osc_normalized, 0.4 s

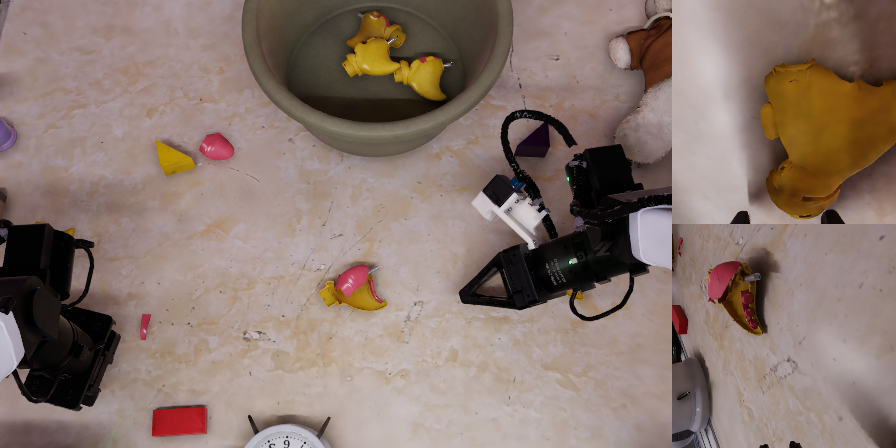R 244 -123 48, -13 80 -58, 33 -51 -79, 11. L 152 313 23, -3 -1 -100, 97 -24 -3, 35. Camera -7 -1 850, 39 4 -92, 2 -100 -4

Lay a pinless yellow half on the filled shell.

[0.000, 0.000, 0.000, 0.000, 0.000, 0.000, 0.79, 0.002, 0.001, -0.036, 0.000, 0.005, 0.002, 0.26]
